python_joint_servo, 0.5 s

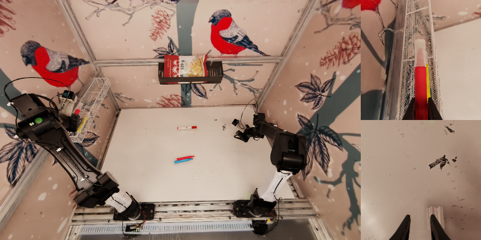R joints -12 109 71 -30 -28 -59, 423 -316 54, 40 39 -83, 77 -63 7, 28. L joints 46 91 124 -78 21 47, 292 519 411, 71 24 -66, -2 -93 -36, 14. Camera -116 63 881, 64 0 -77, -2 -100 -1
right.servo_j([-0.214, 1.910, 1.237, -0.525, -0.488, -1.029])
right.gripper.move(0.028)
left.servo_j([0.802, 1.581, 2.168, -1.356, 0.364, 0.822])
left.gripper.move(0.014)

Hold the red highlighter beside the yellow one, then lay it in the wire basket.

right.servo_j([-0.216, 1.920, 1.233, -0.527, -0.449, -1.002])
left.servo_j([0.849, 1.719, 2.303, -1.432, 0.278, 0.883])
left.gripper.move(0.000)
